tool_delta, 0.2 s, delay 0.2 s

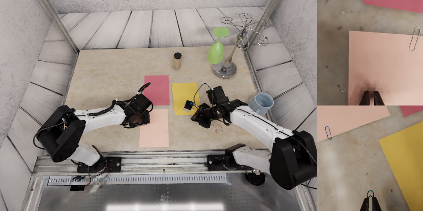R 158 761 327, -51 85 17, 34 2 94, 6. L -93 810 338, 20 95 24, 97 -22 9, 4. Camera 825, -2 88 47, 100 2 0

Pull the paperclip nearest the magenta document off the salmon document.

R443491474485489526496 L486485514505494500499
